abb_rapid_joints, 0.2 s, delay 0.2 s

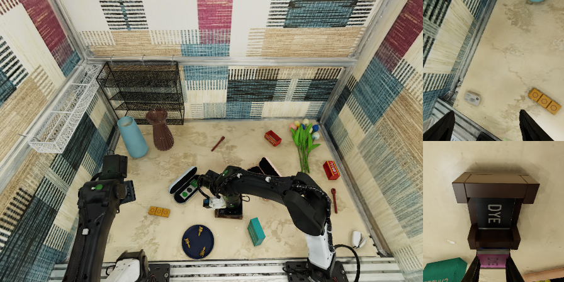R joints 54 116 84 -67 7 -30, 215 -40 37, -1 -19 -98, 100 -9 1, 29. L joints 4 56 60 -69 -24 -12, 205 383 207, 35 42 -84, 40 -87 -28, 71. Camera -108 54 875, 63 0 -77, -1 -100 -1
T_ROB_R: MoveAbsJ [54.5,115.7,84.3,-66.9,6.7,-30.3], vmax, fine, tool0;
T_ROB_R: g_MoveTo 28.9;
T_ROB_L: MoveAbsJ [3.5,55.8,60.1,-69.4,-23.5,-11.7], vmax, fine, tool0;
T_ROB_L: g_MoveTo 71.5;

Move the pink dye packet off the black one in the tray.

T_ROB_R: MoveAbsJ [54.2,117.9,85.7,-67.3,6.4,-30.1], vmax, fine, tool0;
T_ROB_R: g_MoveTo 23.4;
T_ROB_L: g_MoveTo 71.8;
